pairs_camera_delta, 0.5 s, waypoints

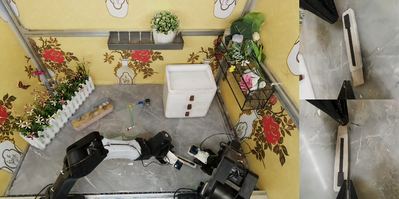R 230 306 864, -52 24 82, 45 -74 50, 6. L 121 274 892, 65 30 70, -50 86 9, 0. Camera 894, 1 -64 -76

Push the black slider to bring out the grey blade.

R: position x=-4 y=+8 z=+0 rotation rx=-1.9 ry=-1.4 rz=+1.5 grip=-1 | L: position x=+1 y=+2 z=+1 rotation rx=-0.3 ry=-0.1 rz=-0.2
